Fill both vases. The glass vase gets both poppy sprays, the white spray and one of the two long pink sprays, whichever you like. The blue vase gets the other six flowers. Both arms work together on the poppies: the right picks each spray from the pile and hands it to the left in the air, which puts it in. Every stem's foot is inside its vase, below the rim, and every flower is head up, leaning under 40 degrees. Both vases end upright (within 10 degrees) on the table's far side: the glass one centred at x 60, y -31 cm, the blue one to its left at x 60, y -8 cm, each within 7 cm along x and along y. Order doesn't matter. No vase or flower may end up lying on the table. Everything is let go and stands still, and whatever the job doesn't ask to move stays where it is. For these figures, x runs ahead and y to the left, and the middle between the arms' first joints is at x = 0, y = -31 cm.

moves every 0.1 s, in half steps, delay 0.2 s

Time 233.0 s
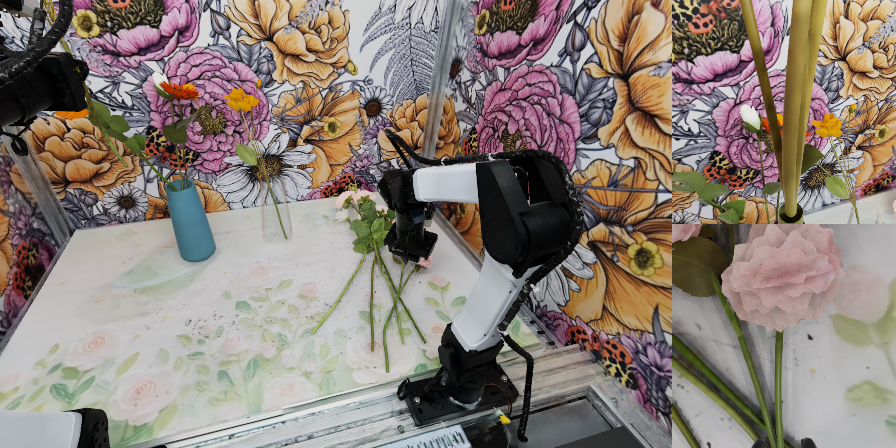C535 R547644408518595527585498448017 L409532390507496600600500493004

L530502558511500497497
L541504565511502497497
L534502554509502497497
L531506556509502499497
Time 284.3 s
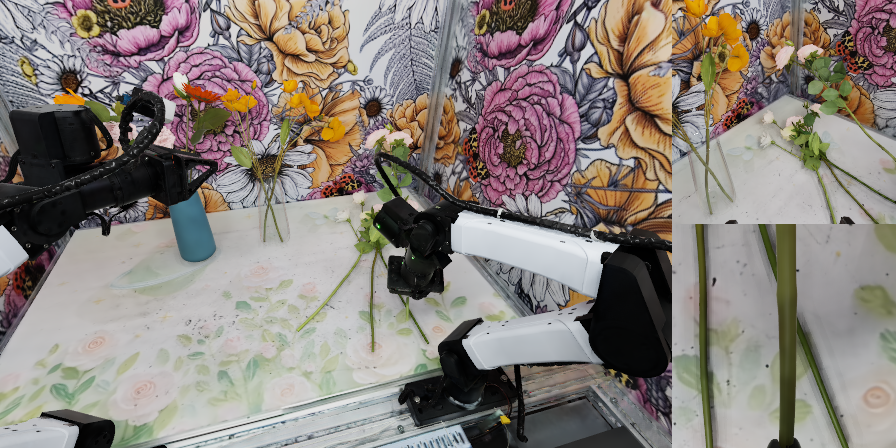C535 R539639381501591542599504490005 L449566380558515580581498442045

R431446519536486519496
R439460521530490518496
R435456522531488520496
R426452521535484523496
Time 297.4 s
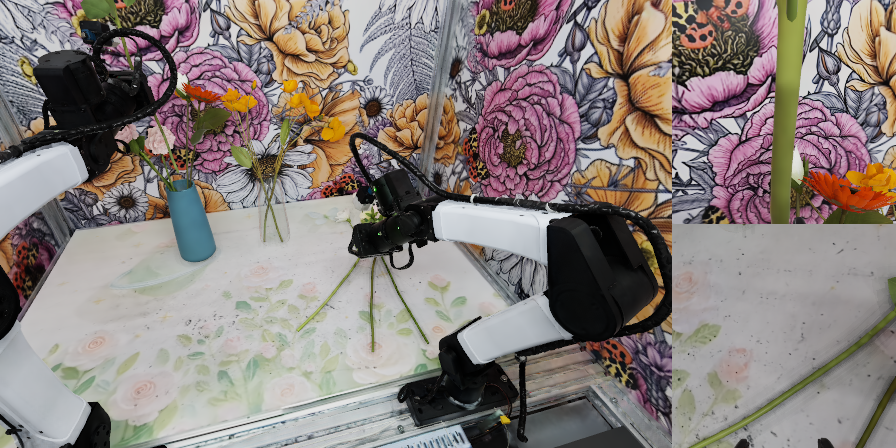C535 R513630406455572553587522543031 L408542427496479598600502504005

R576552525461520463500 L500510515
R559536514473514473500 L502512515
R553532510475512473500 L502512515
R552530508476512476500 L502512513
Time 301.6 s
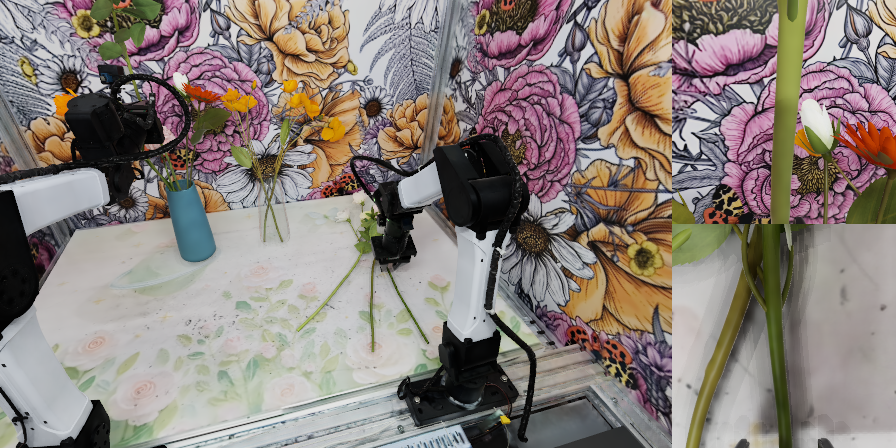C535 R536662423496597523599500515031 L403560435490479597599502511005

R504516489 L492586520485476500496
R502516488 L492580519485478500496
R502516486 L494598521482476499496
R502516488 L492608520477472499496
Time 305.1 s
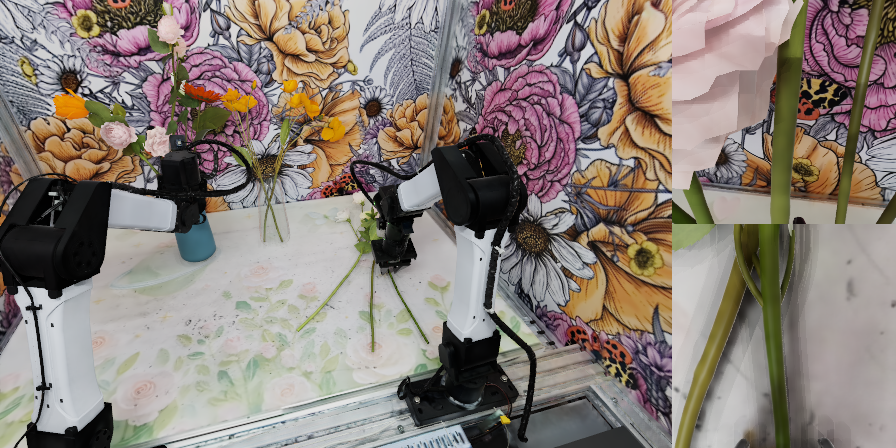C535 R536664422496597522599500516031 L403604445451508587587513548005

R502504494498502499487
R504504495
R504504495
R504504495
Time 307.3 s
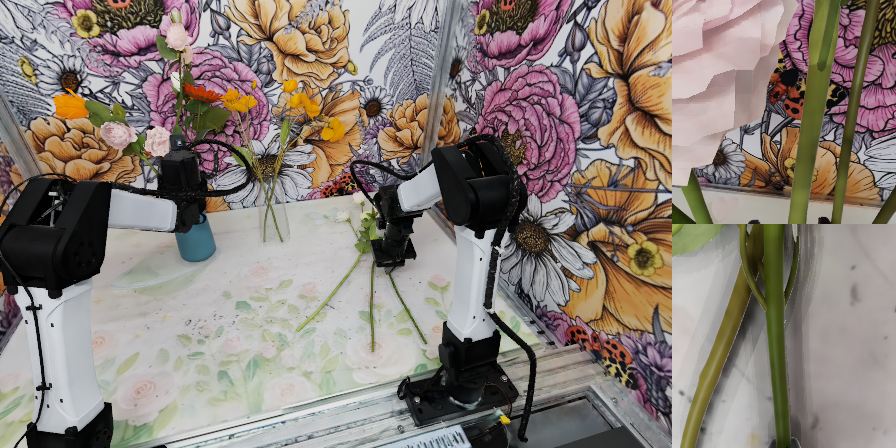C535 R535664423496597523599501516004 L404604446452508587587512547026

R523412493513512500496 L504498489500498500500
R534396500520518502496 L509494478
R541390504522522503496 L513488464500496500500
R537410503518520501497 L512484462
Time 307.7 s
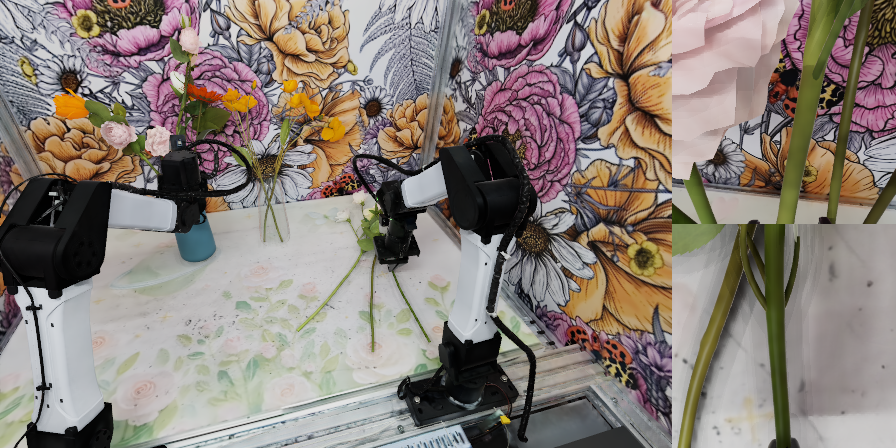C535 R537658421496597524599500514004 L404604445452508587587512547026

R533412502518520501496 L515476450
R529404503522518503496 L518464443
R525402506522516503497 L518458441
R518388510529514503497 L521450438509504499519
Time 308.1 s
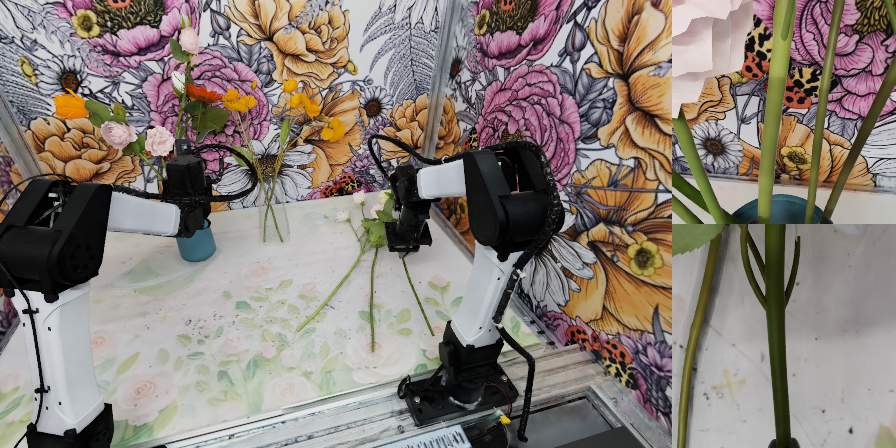C535 R543647420498595532600500506004 L407606442452510587587514547026

R511380512530510503497 L521450433511512497519
R505386512530508505497 L516456436511512497510
R489384515533506508497 L513456437516522495500
R474384517534504511497 L513454439519532493500
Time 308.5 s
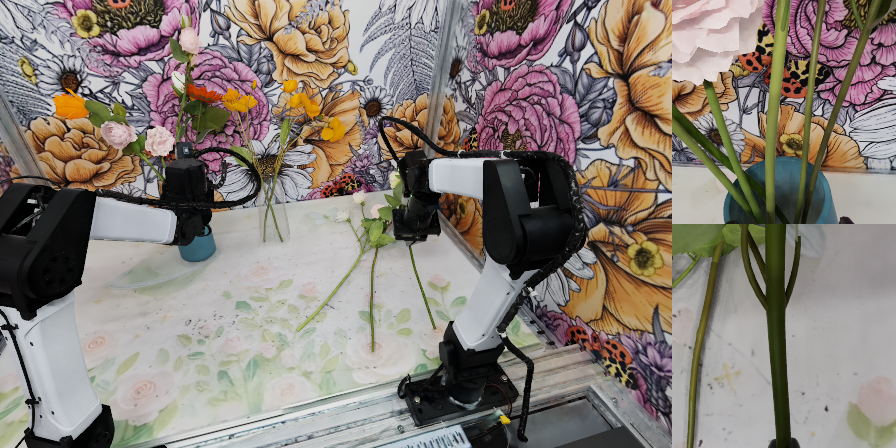C535 R546636420499591541600500501004 L411604433454511588588515544044

R467390517534502511497 L511458438519534493500
R450390520538498514497 L501456442521536494500
R439392521541496517497 L488456444523536493500
R430390524544494520497 L483464440521538494500
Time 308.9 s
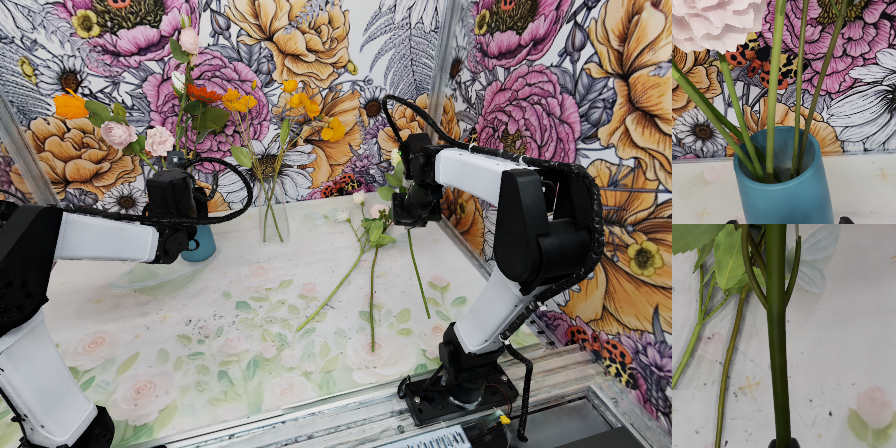C535 R543625421496586551600504501004 L414604423467511594594512532044

R444402525538496518497 L491462455518530495500
R441398528540496519497 L499460456520532496500
R436394531542496521497 L500462452520536496500
R422386528545492522497 L492472439518538495500
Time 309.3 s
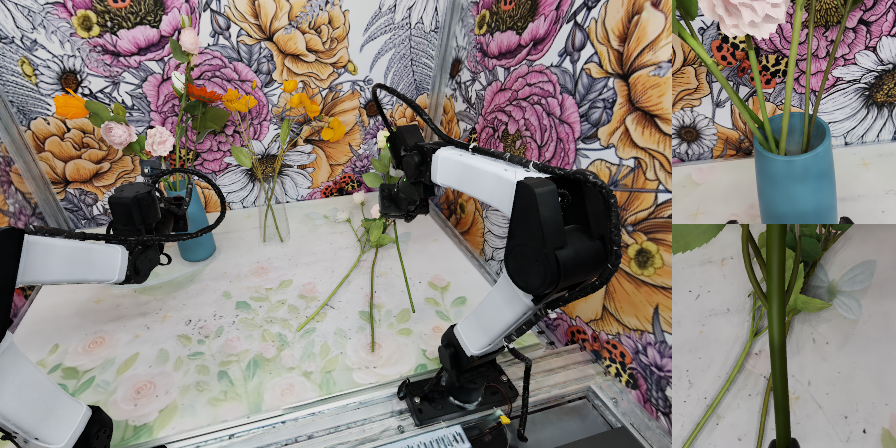C535 R534618422489580559599508507004 L410604416480509598598507519044

R435390526542494521497 L495468448518532495500
R435384526543496524497 L503462449520534496500
R431380527544494526497 L504464447522538496500
R420376523548492527497 L497468436522540496500
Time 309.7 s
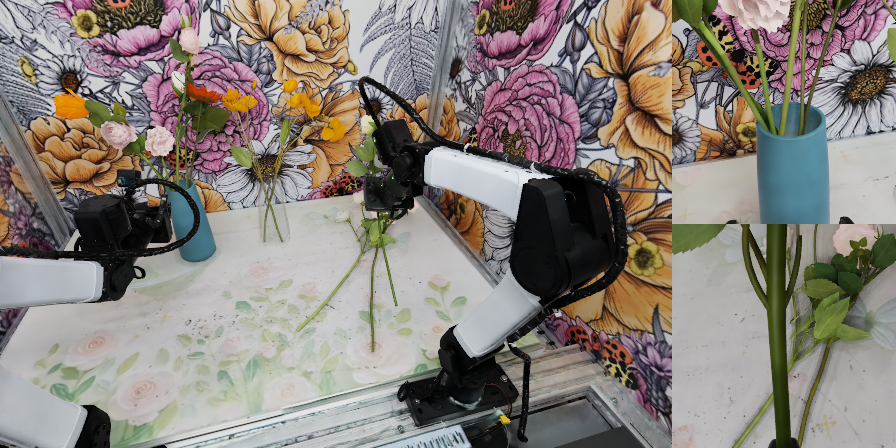C535 R523612424481573566598512514004 L406604409494506600600503506044

R433384521542494526497 L500466446520534498500
R435380522542494528497 L508464446521538500500
R432378523544494528497 L509464442521540500500
R420372521545490531497 L502470432520542502500
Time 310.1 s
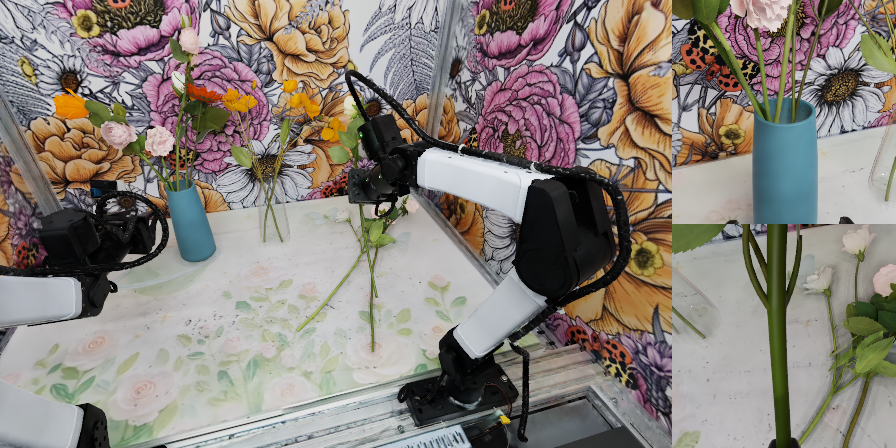C535 R513605425473563573596516522004 L403604402507502600600499493044

R431384519540492527497 L508472442518536501500
R431386519540492527497 L515472444518536503500
R428384517539492529497 L516476446515534505500
R418376516543490530497 L508482442515534505500
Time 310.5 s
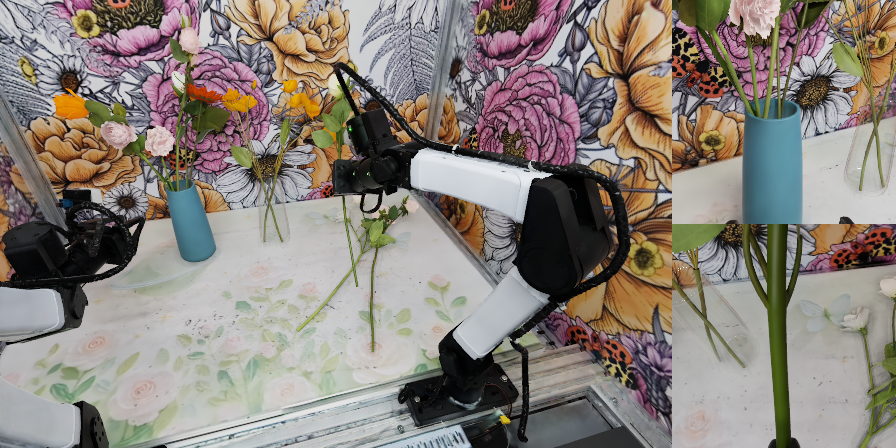C535 R503598427464551578593520530004 L400604395521497598598496479044

R433384515537492528497 L510486453513528504500
R433378513539492529497 L506492466510518503500
R431374512541490529496 L501498475506510502500
R418368508545488531497 L488502479504502501500
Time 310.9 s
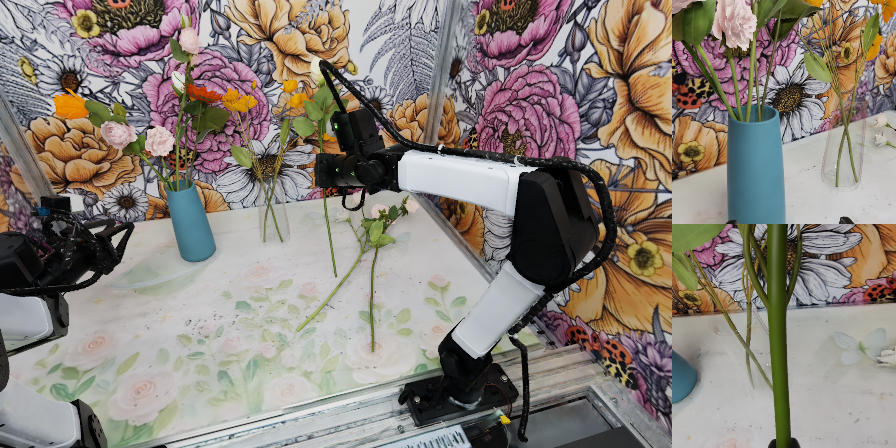C535 R492592428456540580590523538004 L398603389533492594594496467044

R436380505537490528497 L486502483
R436378505537490528496 L493502487
R436372505539488529497 L499498489
R422366503542486532497 L501496490
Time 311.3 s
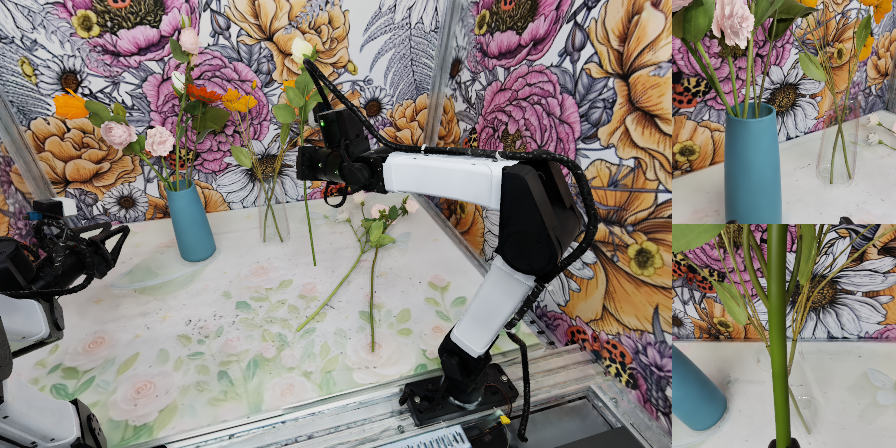C535 R481585429448528581585524546004 L397603387534492594594495465044

R438382498537488528497 L501498490
R437382495537488528497 L501498490
R435376495539486531497 L499498491
R420366496542482532497 L500496492
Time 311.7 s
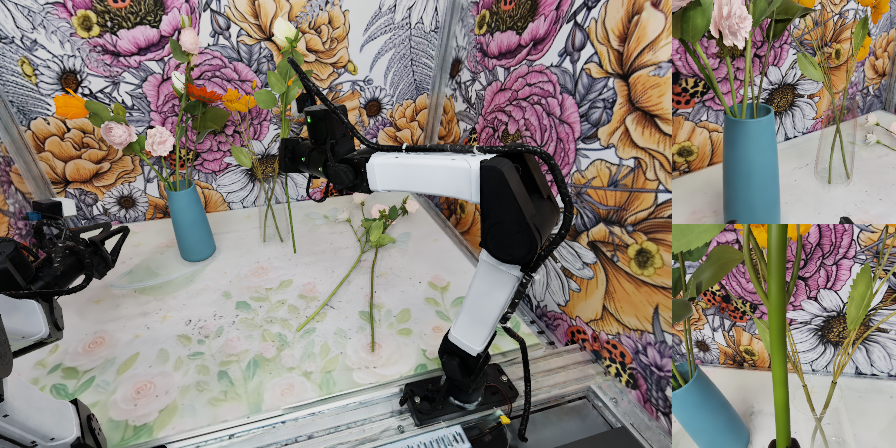C535 R471579430442516580581524553004 L397603387535492593593495464044

R440380492535486530497 L500494494
R440382490535484528496 L501494496
R435378486535482530497 L501494498
R421370486539480531497 L503494499
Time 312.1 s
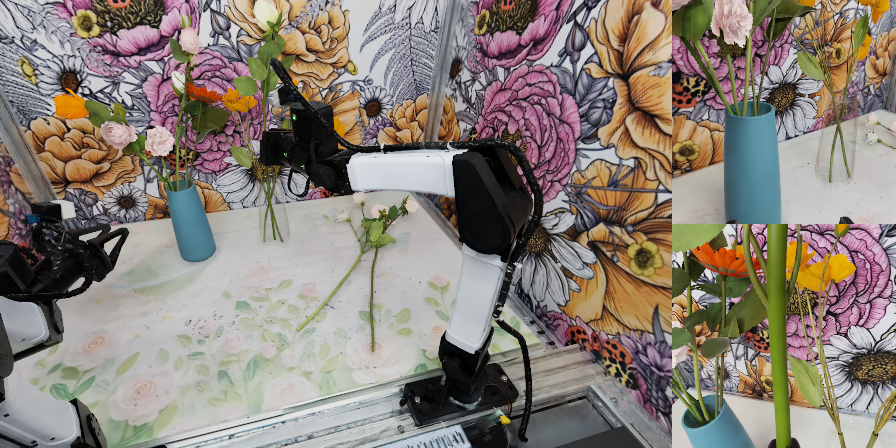C535 R460573432438503578577522560004 L397604386535491593593496465044

R439388481534482527496 L503494499
R441392480534482525497
R439390481534482525496
R424380483537480528496
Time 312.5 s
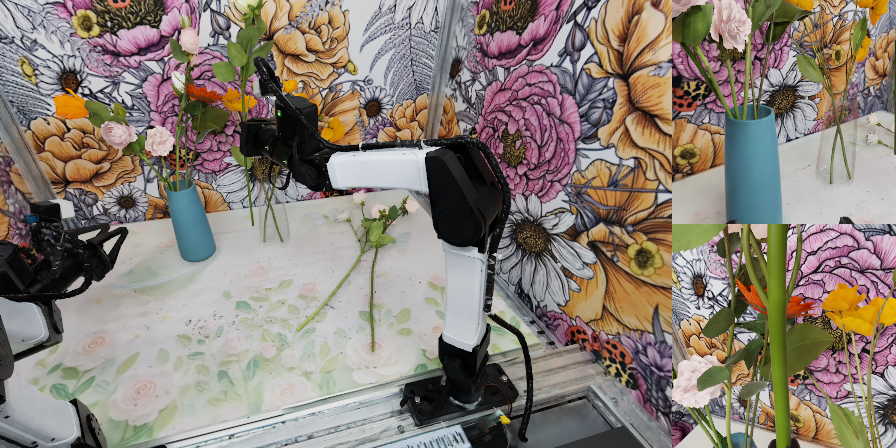C535 R450566433433491574571521567004 L397603385535490593594497465044

R444396479530482524496
R443402476530482524496
R439400479530482524496
R431392481534480527496
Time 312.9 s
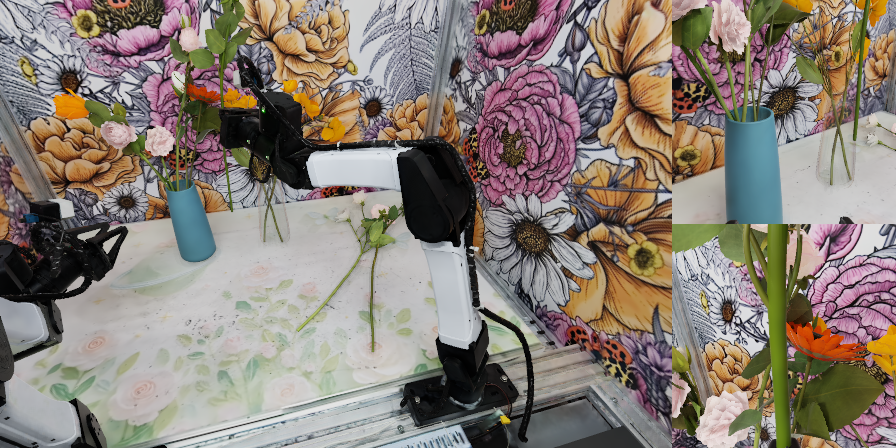C535 R439560434429480568565517574004 L397602385535490593594498465044

R447410475529482521496
R458420474526484518496
R466420475522486517497
R465416477521488519496
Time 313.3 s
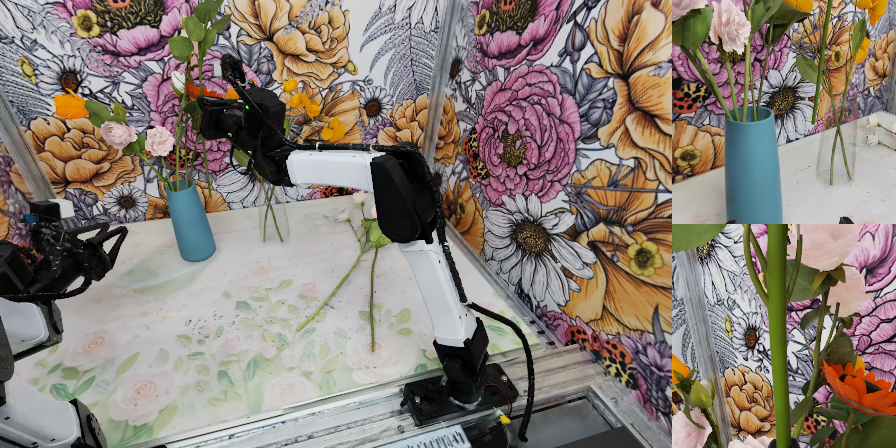C535 R429554435427469561559514579004 L397602385535490593594498465044

R470424474520488517496
R474438475517490514496
R480448475515490511496
R486450479513492512496
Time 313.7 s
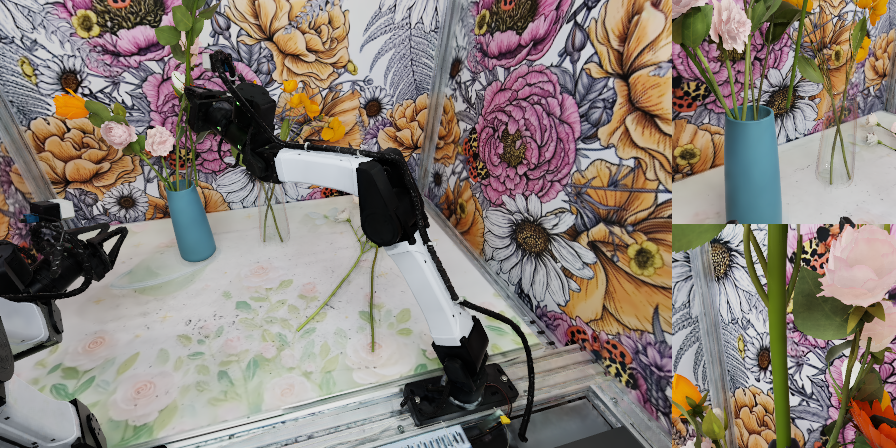C535 R423548436426461556556511582004 L397603385535491593594497465044

R488448479513492512496
R488444477512492514496
R488442477512492514496
R491448476511492512496
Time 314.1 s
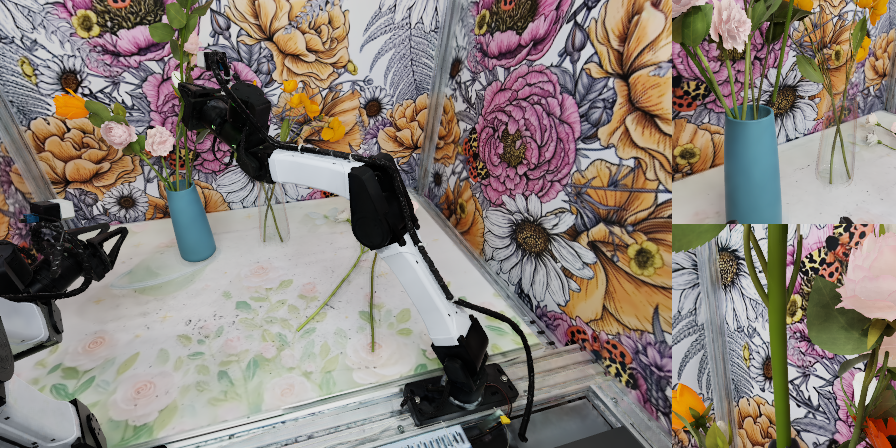C535 R420547436427458553555510583004 L397603385535491593594497465044

R495456475508494509496
R497464476506494506496
R499466475506494506496
R499464475506494506496
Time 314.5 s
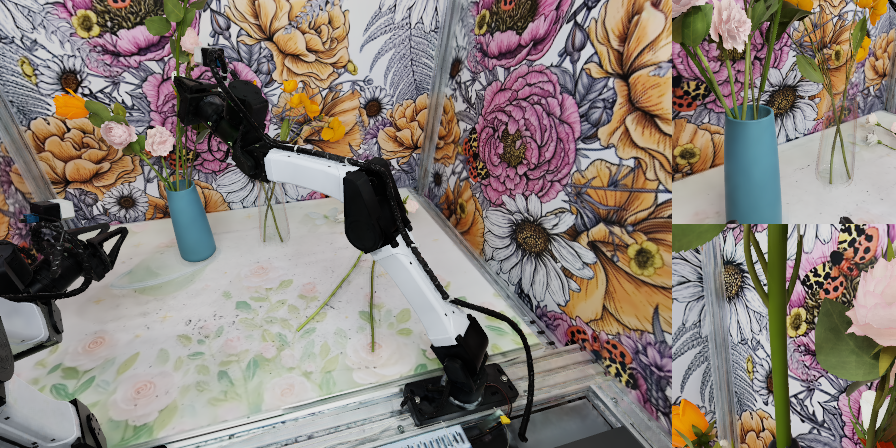C535 R419544436428455552554510584004 L397603385535491593594497465044

R499464475506494506496
R501466477506496506496
R502476486505496504496
R502488494
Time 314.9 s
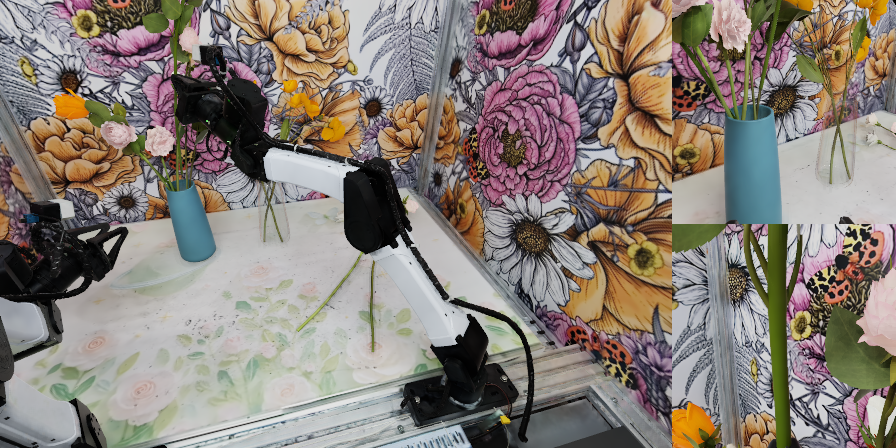C535 R419542434427453550552509585004 L397603385535491593594497465044

R504496501
R503496503
R503498503
R503498503
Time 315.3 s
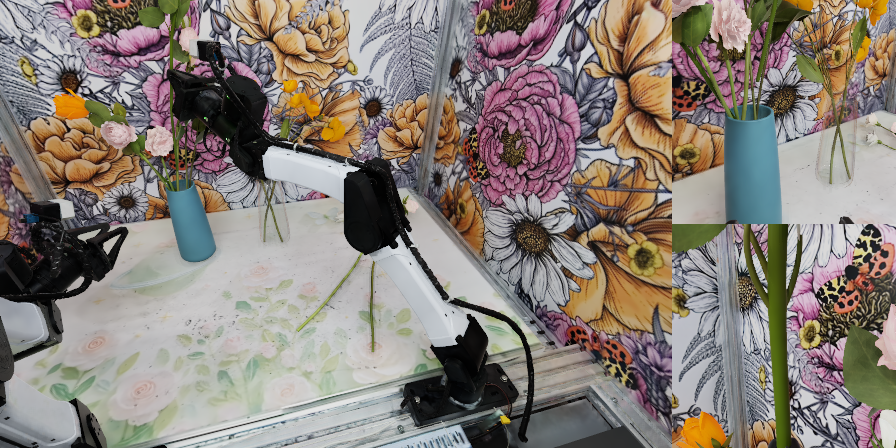C535 R418540433427452548551508586004 L397603385535491593594497465044

R503500503
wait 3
R504500499499500502496
R509500499501500504496
R513508500
R515520500503500505496
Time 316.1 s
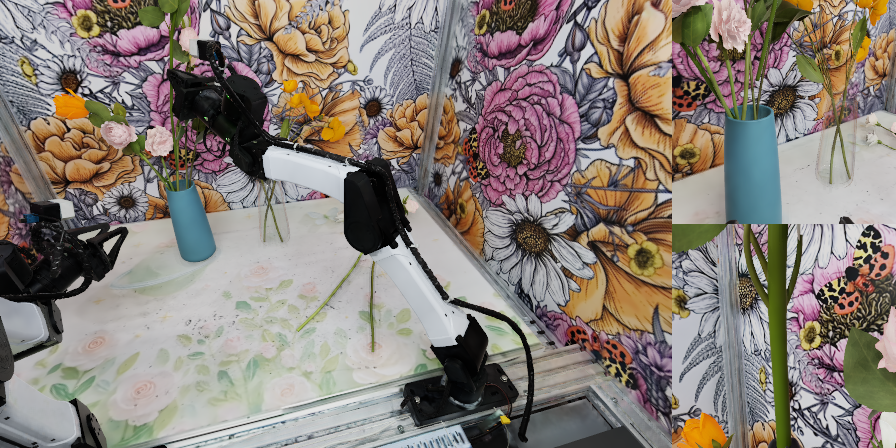C535 R418540433427451548551508586004 L397603385535491593594497465044

R515528500
R521522500504500508496
R519520500504502508496
R515522498506502508496
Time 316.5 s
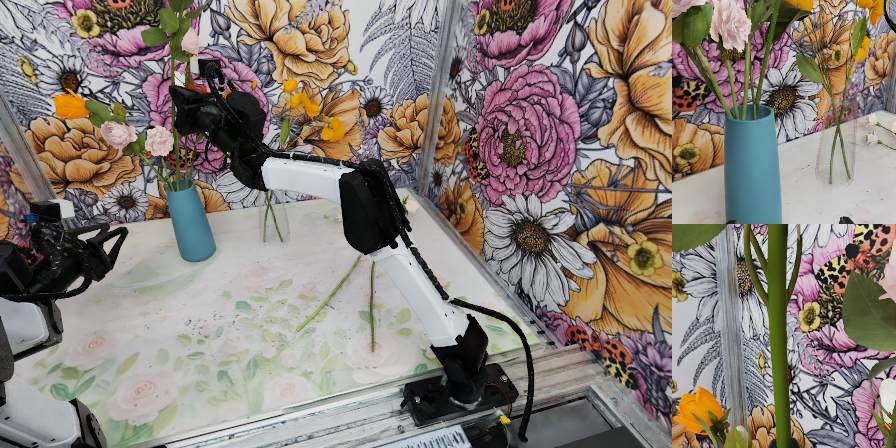C535 R417549434426453548551508586004 L397603385535491593594497465044

R505528497505502504496
R494542498506502500496
R481564500504502493496
R468588503504502489496
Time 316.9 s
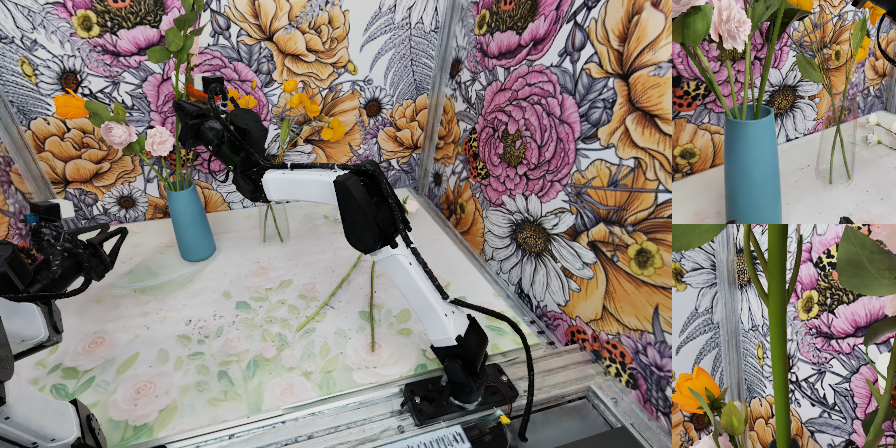C535 R417555434427452548551507586004 L397603385535491593594497465044

R469586507500502485496
R465598506499502483496
R462598501500502481496
R466582500501502484496
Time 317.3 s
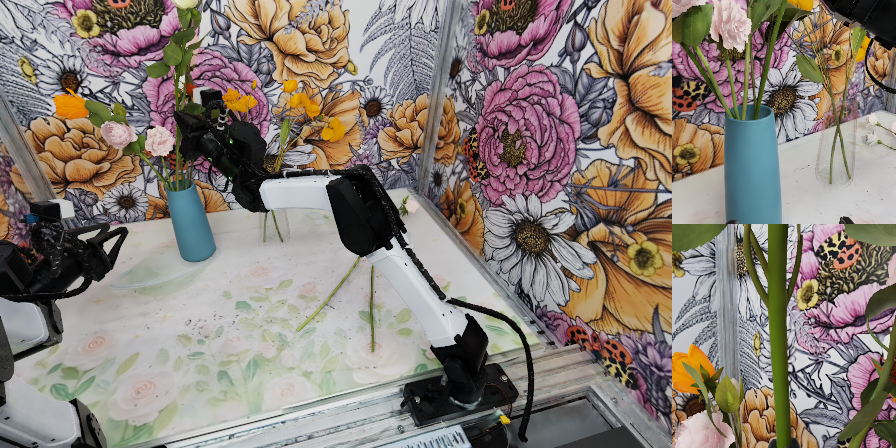C535 R415562435426452547552504585004 L397603385535491593594497465044

R463596503500502479496
R463606505501504477496
R471588506502504480496
R472592508503504478496
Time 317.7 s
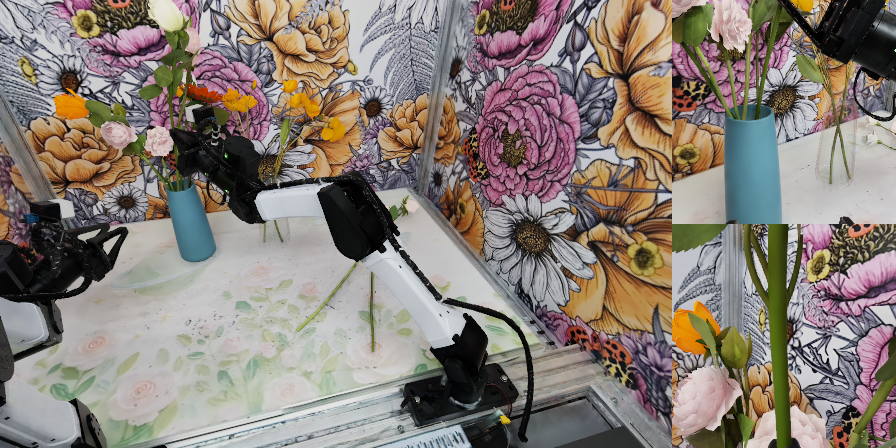C535 R410572434423456546552499585004 L397603385535491593594497465044

R474592509503504478496
R479576508501504482496
R481578509500504481496
R483572507500504481496
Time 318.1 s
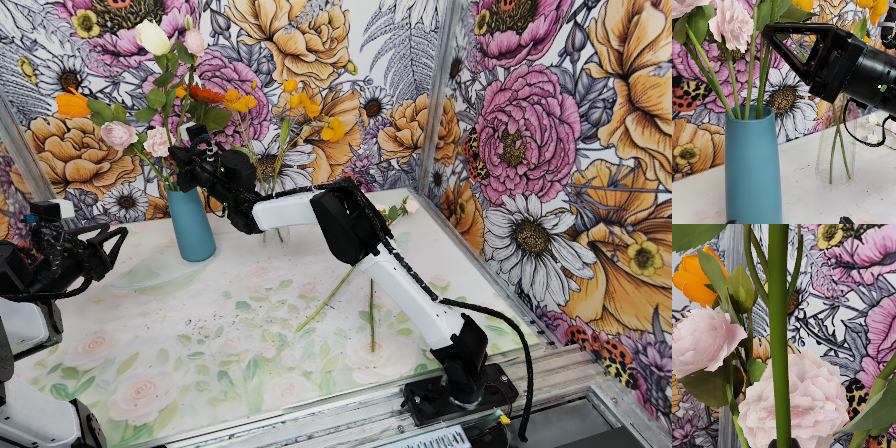C535 R407582434420462546552493585004 L397603385535491593594497465044

R485566508501502484496
R487558507500502485496
R487558507498502485496
R490552505498502487496
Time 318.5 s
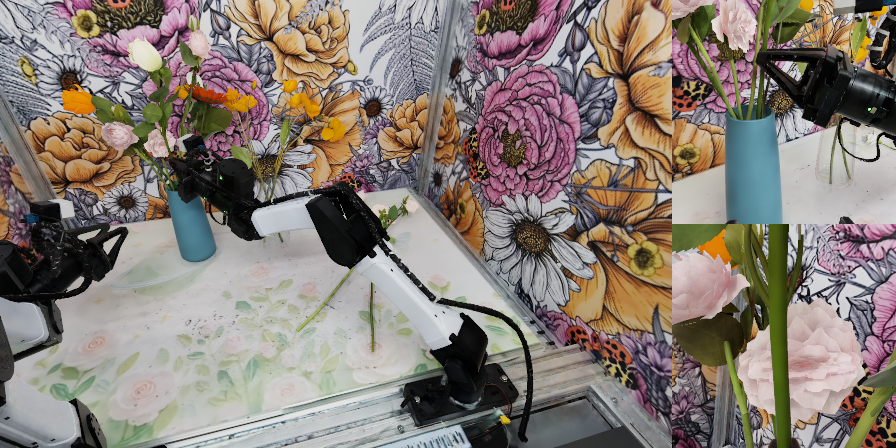C535 R405589435418466547553489584004 L397603385535491593594497465044

R492546506499502489496
R492546506499502489496
R492548506499502489496
R492548506497502491496
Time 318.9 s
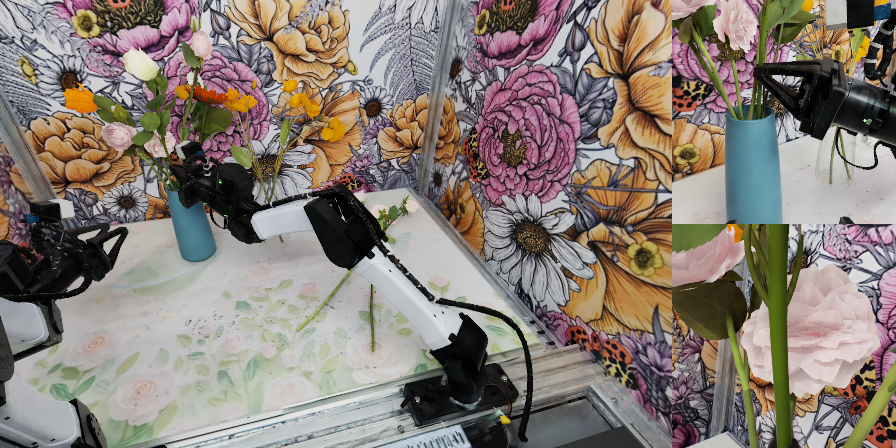C535 R404593435417469547552486584004 L397603385535491593594497465044

R494546506497502491496
R494538506496502492496
R496534505496502492496
R496530505497502495496
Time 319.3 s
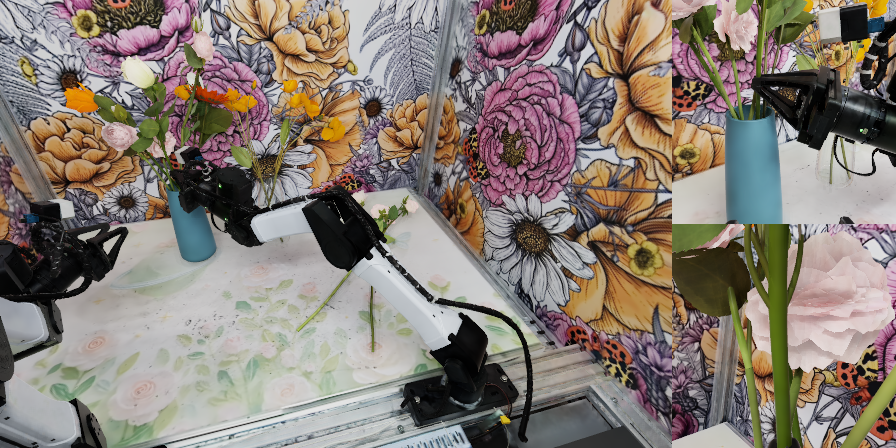C535 R403596436416471547552485584004 L397603385535491593594497465044

R497526503
R497526503
R497524503
R499522504
